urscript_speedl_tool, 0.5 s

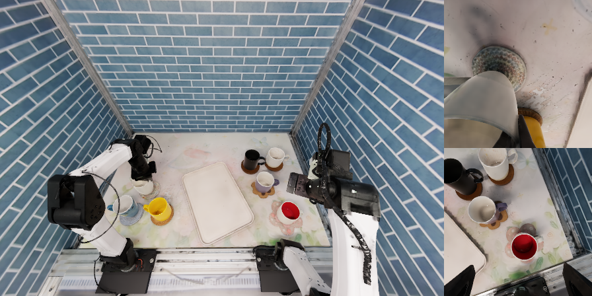R 298 517 247, 16 87 46, 95 0 -32, 92. L -348 691 372, 1 100 -3, 94 1 34, 6. Camera 801, 1 77 64, 100 -1 0

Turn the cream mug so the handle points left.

speedl(in_tool([0.003, 0.000, 0.002, 0.00, 0.00, 0.00]), a=5) # right
rq_move(0) # right
speedl(in_tool([0.010, 0.005, 0.012, -0.01, 0.03, 0.00]), a=5) # left
rq_move(255) # left
